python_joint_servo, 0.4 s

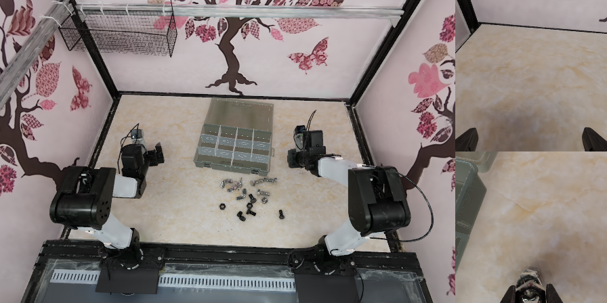R joints 8 92 43 -3 0 0, 380 -253 65, 62 9 -78, 14 -99 0, 23. L joints 0 89 21 46 -6 -4, 387 321 93, 91 10 -39, 12 -99 1, 88. Camera -161 0 897, 55 1 -83, 3 -100 0
right.servo_j([0.141, 1.605, 0.747, -0.047, -0.001, -0.004])
right.gripper.move(0.023)
left.servo_j([-0.008, 1.561, 0.365, 0.800, -0.101, -0.077])
left.gripper.move(0.088)

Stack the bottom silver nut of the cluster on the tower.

right.servo_j([0.138, 1.632, 0.738, -0.002, -0.014, -0.020])
right.gripper.move(0.018)
